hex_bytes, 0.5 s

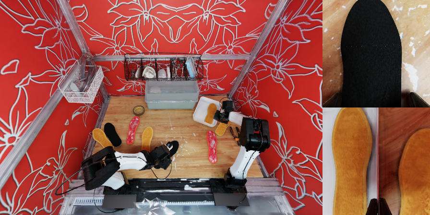R 443 842 598, 8 85 52, 89 18 -43, 2. L 19 872 307, 39 83 40, 72 0 -69, 85. Camera 886, 0 77 64, 100 0 0

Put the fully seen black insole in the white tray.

80B7FC8048137FC7F6FFF8097FF7FF8027FC7FF337
